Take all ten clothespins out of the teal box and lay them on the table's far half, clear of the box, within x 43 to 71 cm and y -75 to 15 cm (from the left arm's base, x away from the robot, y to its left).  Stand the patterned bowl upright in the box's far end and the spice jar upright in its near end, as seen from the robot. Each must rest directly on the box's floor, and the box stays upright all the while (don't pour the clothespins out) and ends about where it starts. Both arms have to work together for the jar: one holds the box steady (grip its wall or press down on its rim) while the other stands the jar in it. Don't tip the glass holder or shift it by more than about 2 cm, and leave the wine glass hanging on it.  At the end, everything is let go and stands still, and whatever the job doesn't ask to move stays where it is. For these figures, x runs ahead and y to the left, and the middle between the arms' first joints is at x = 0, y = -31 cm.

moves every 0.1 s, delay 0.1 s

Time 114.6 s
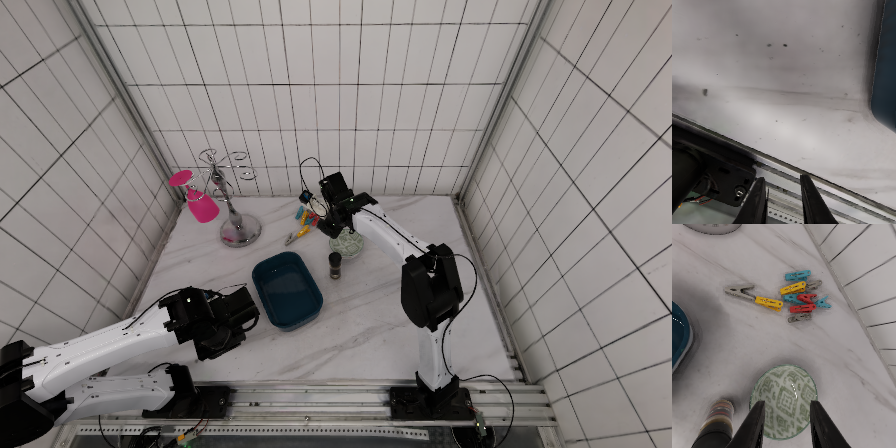C549 R498674405471582549544465583035 L434690319492598517588499547022

R530522475492439491500
R527532474491439498500
R526538473490439503500
R521539471490447509500
R515536471490455513500
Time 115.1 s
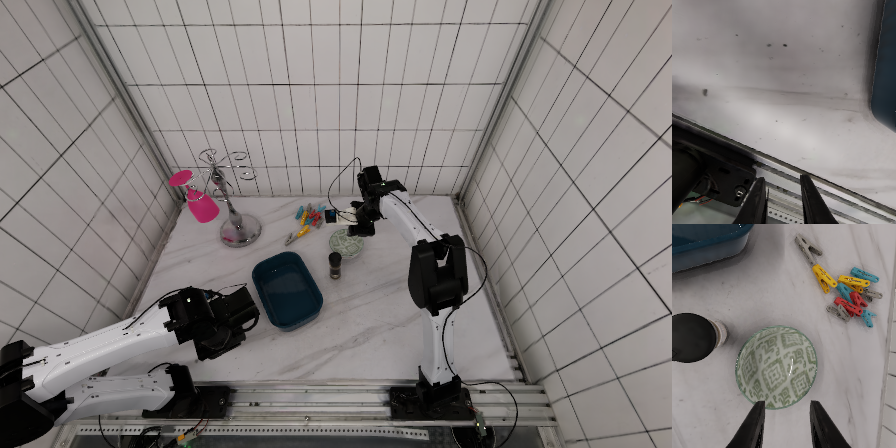C549 R513686403456588517481472594035 L434690319492598517588499547022

R505526473491469513500
R497516477492480511500
R493504481494489509500
R494496486495494508500
R496495488495497506500
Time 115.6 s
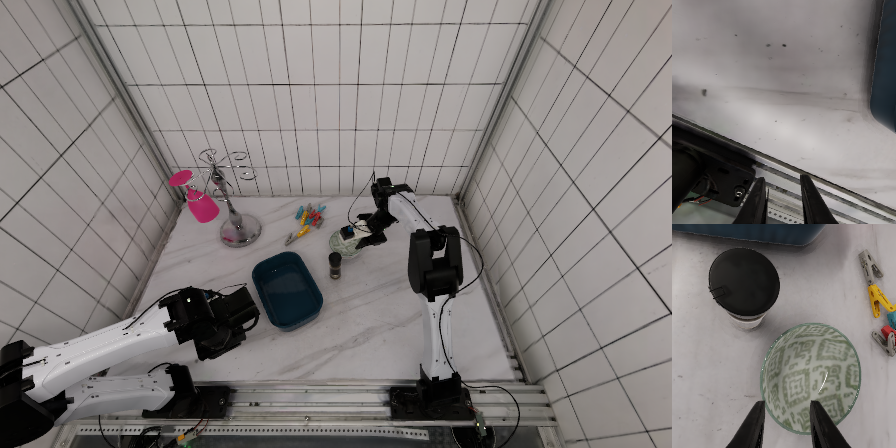C549 R515694399448585501459474588035 L434690319492598517588499547022

R497496488494498505500
R498497489494499505500
R498498488493500505500
R499499490494500504500
R499500493496500503500
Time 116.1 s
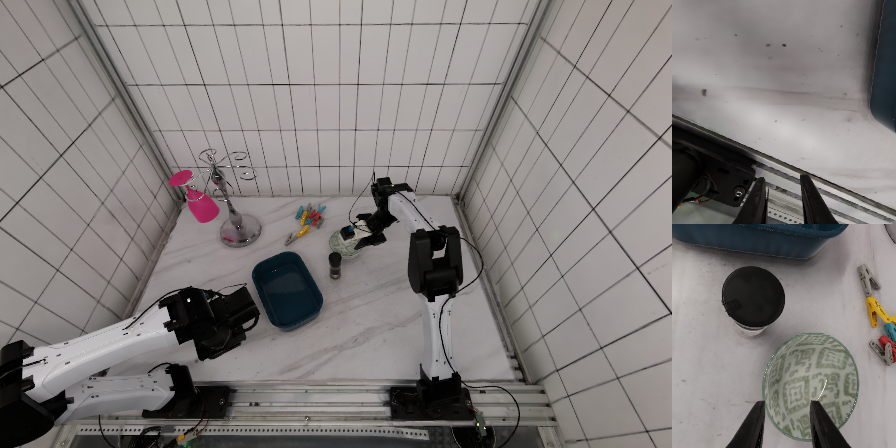C549 R514693397445583498458475587034 L434690319492598517588499547022

R500501496497501501500
R501501498
R502502499
R502502500
R501502500
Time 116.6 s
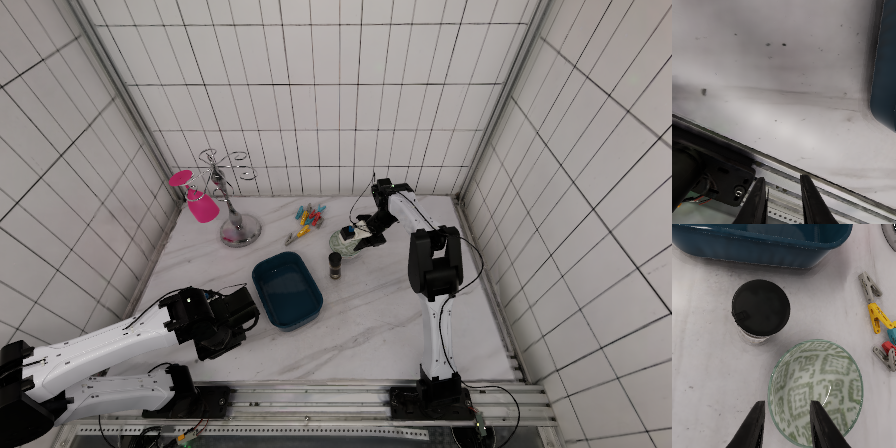C549 R514693397444582496459476588034 L434690319492598517588499547022

R501502500
hold
hold
hold
hold
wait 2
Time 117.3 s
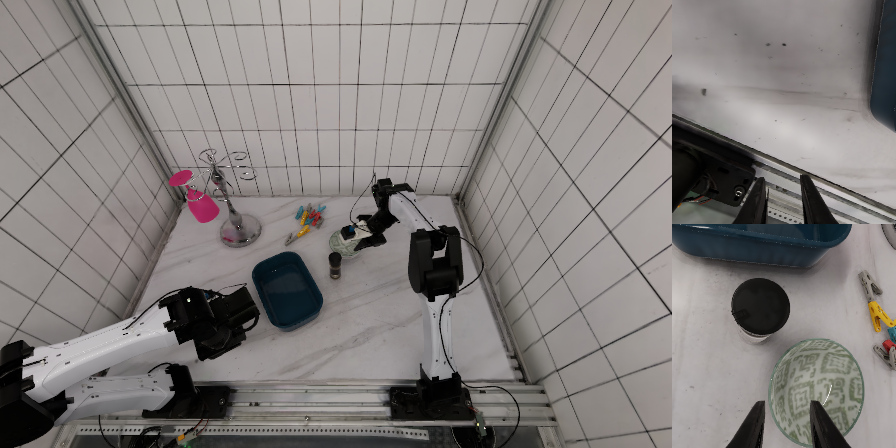C549 R514693396444582496459477588034 L434690319492598517588499547022

R499514503503500500500
R497527506505500501500
R497536503504500500500
R496534504504499500500
R496524506504499500500
R496518505503499500500
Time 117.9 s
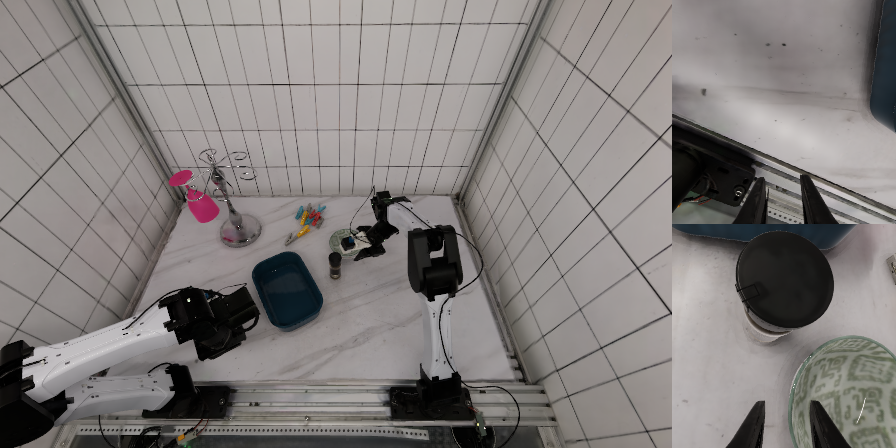C549 R515707395444583494459479589034 L434690319492598517588499547022

R496508505503499500500
R496501504503499500500
R496499504
R496498503
R497498502
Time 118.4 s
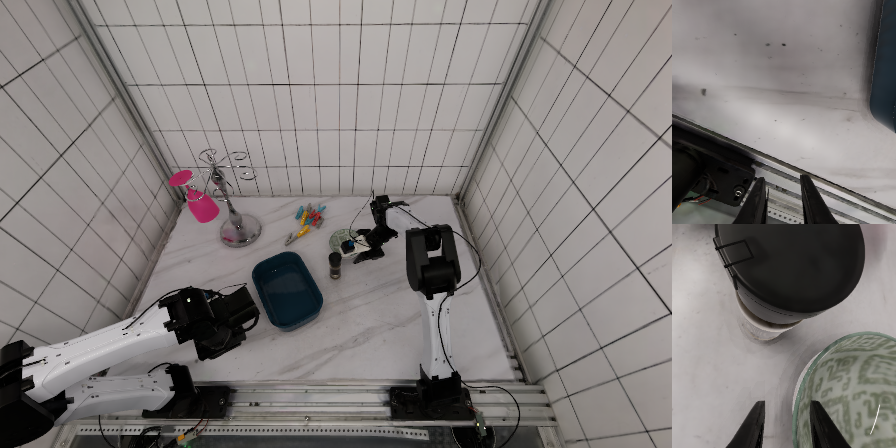C549 R514708395444583495460478589034 L434690319492598517588499547022

R497499502
R497498502
R497499501
R498499501
hold
R501499501
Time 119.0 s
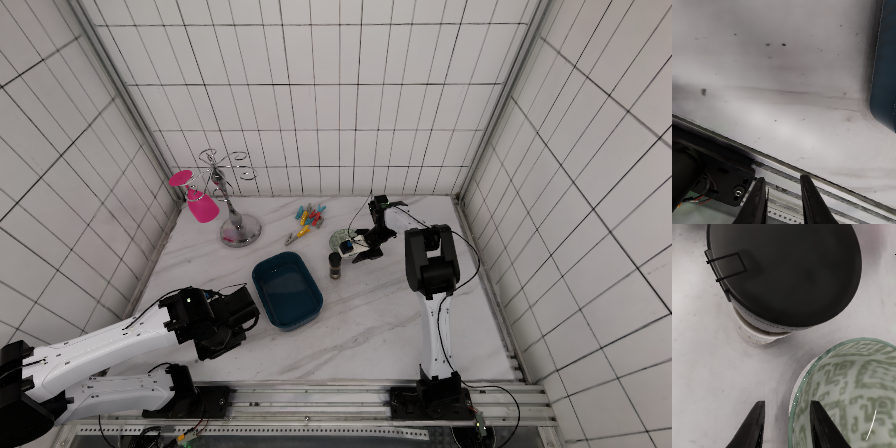C549 R513708395444582496459477588034 L434690319492598517588499547022

R501499501
R501499501
R501499501
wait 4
R500498501500500500466
R501498501500500500466
R500498501500500500485
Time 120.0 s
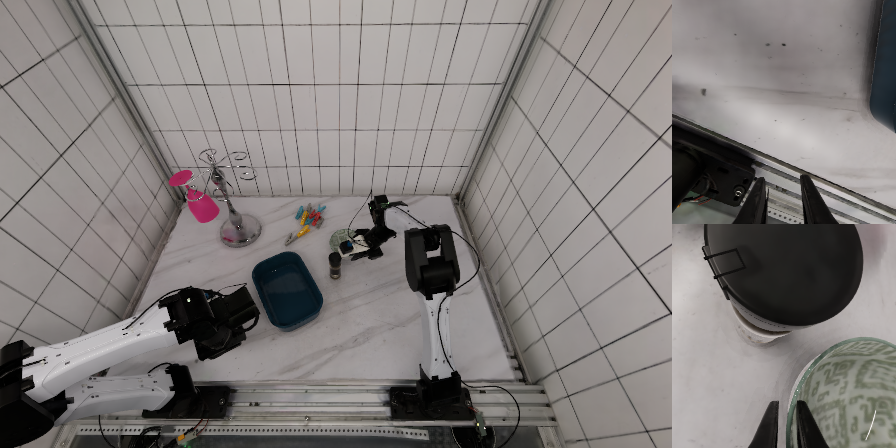C549 R513708396444583496459476588006 L434690319492598517588499547022

R501501498499500500495
R501501498499500500495
R501501498499500500495
R499480501500500500495
R498459503502500500495
R490437508502504500495
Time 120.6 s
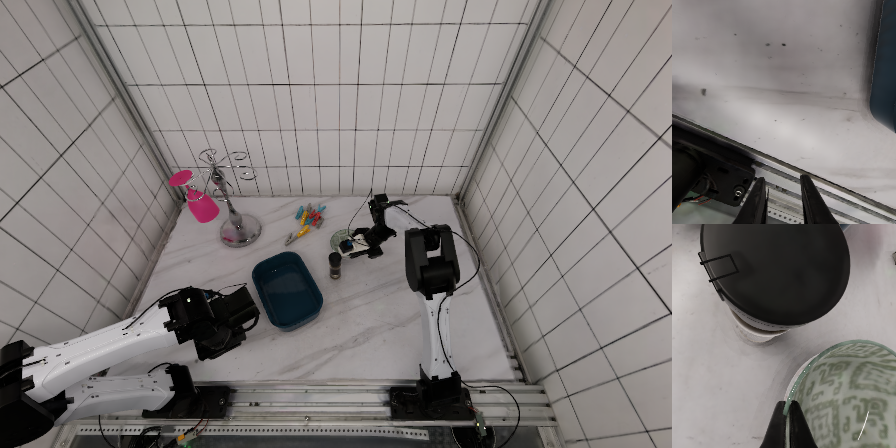C549 R514704396445584495459478588005 L434690319492598517588499547022

R480420512504507501495
R462418512503512501495
R448422507502515502495
R436436493500519503495
R431448483500522503495
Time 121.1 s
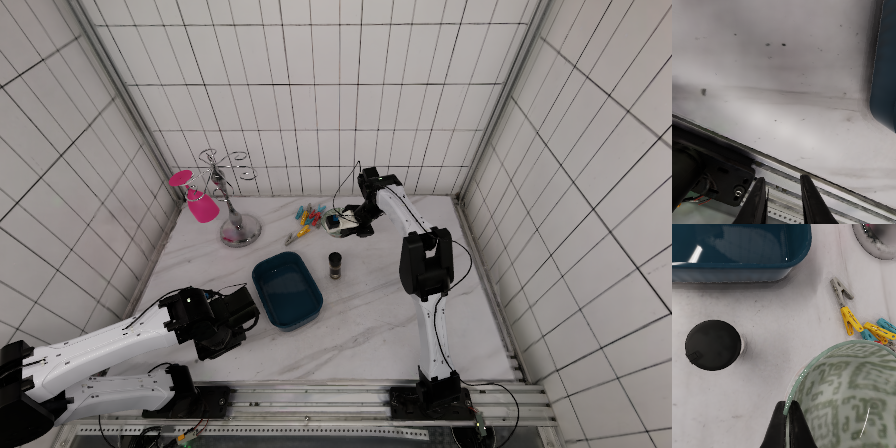C549 R497682399447585503470478593005 L434690319492598517588499547022

R431460472500525503495
R432461469504527504495
R435466465507528506495
R436472464508528507495
R441479465509527508495
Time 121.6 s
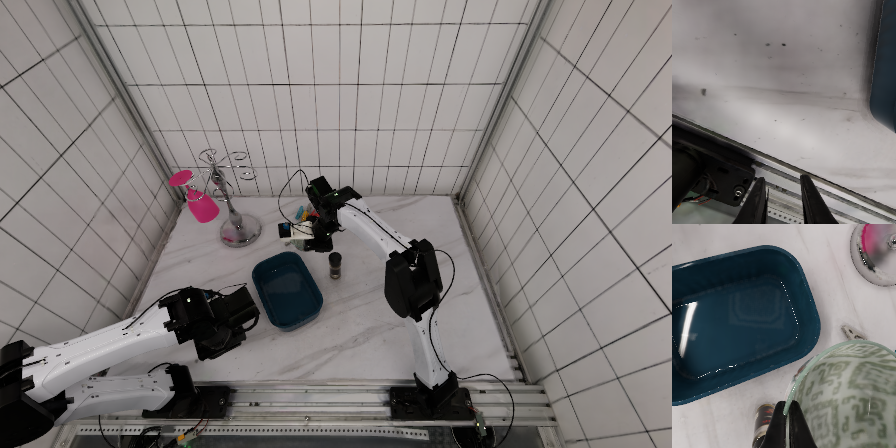C549 R472681376455589509492486599005 L434690319492598517588499547022

R444483468510525509495
R454486478511521510495
R461486487511518511495
R471482501511514512495
R476478509511510513495
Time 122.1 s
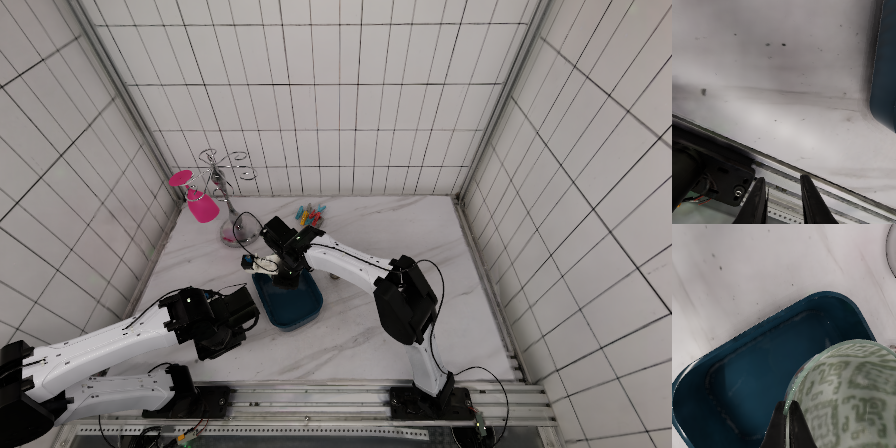C549 R458688361460590515506486599005 L434690319492598517588499547022

R482473515511507513495
R485471516511505512495
R487470514510503511495
R487470512510502511495
R488470511509501511495
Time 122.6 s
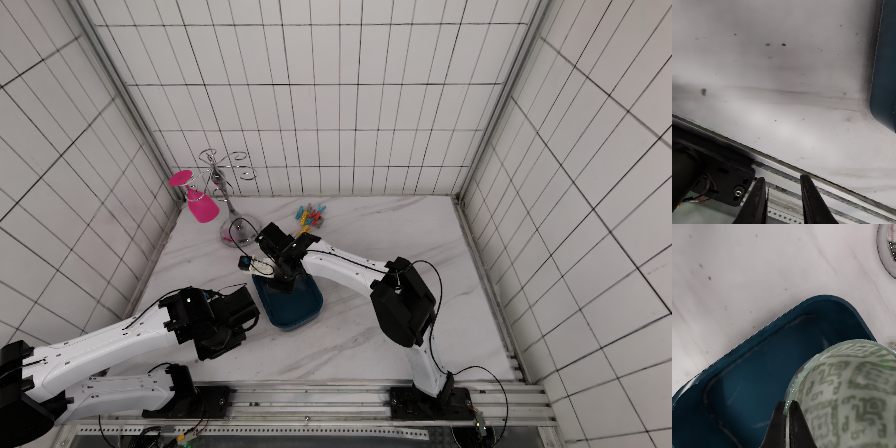C549 R457689362460589520512484598005 L434690319492598517588499547022

R488470511509501510495
R488471510509501510495
R489476509508500508495
R491484507505500506495
R494495503502500503495
